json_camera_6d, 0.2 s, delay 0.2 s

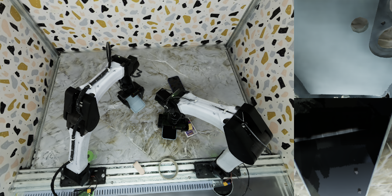R 122 152 748, 2 63 77, 99 10 -11, 92. L -63 19 775, 25 68 69, 76 -58 30, 74. Camera 775, -1 -45 -89
{"right": {"position": [0.122, 0.152, 0.748], "rotation": [0.147, -0.767, 0.625, 0.989, 0.103, -0.107], "gripper": 0.092}, "left": {"position": [-0.063, 0.019, 0.775], "rotation": [-0.603, -0.453, 0.657, 0.758, -0.581, 0.296], "gripper": 0.074}}

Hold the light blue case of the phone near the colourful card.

{"right": {"position": [0.117, 0.158, 0.763], "rotation": [0.142, -0.770, 0.622, 0.990, 0.108, -0.092], "gripper": 0.092}, "left": {"position": [-0.063, 0.019, 0.775], "rotation": [-0.603, -0.453, 0.656, 0.758, -0.582, 0.295], "gripper": 0.034}}
